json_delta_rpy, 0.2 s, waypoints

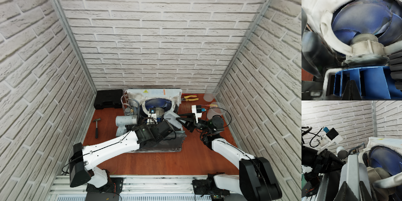R 285 -104 287, 25 96 12, 96 -22 -19, 16. L 271 46 246, 81 3 -58, 2 -100 -1, 0. Camera -95 53 861, 66 0 -75, 2 -100 2

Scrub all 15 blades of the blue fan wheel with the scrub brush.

{"right": {"position": {"x": 0.4, "y": -7.1, "z": 12.6}, "rotation": {"roll": -0.4, "pitch": 1.0, "yaw": 1.0}, "grip": 0.00}, "left": {"position": {"x": -3.6, "y": -5.1, "z": -8.6}, "rotation": {"roll": 0.0, "pitch": 1.8, "yaw": -1.6}}}
